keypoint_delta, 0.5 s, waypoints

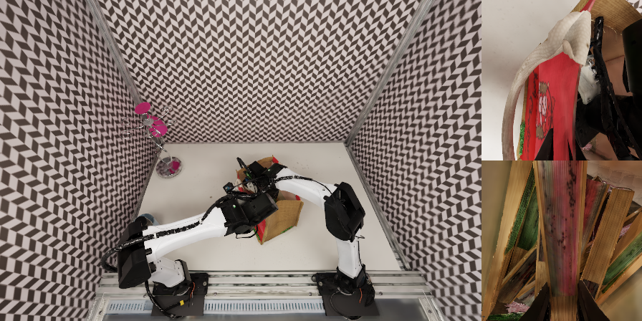R 90 798 415, -5 99 9, 62 -4 78, 25. L 25 679 350, 10 71 69, 75 -52 42, 12. Camera 872, -1 77 64, 100 1 0

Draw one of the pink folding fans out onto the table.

R500473499509499527477501487 L501499500490507494508494504
